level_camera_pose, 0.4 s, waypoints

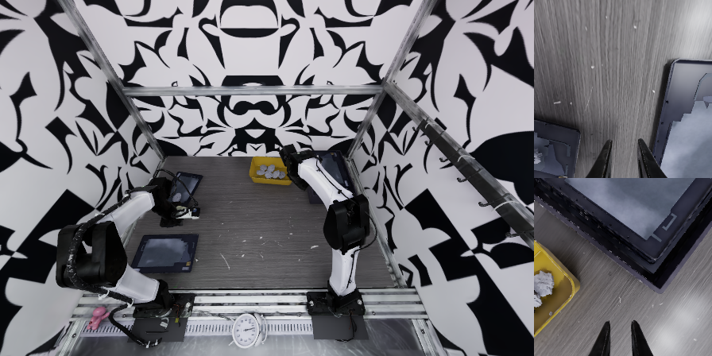R 169 649 487, 36 87 34, 63 4 -78, 20. L -376 744 343, 7 100 7, 8 6 -100, 25. Camera 801, 0 78 62, 100 -1 0
R542662372536587534563504422020 L406686336507600507508506400025

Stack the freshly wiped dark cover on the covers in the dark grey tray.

L403687326501600498504498400024
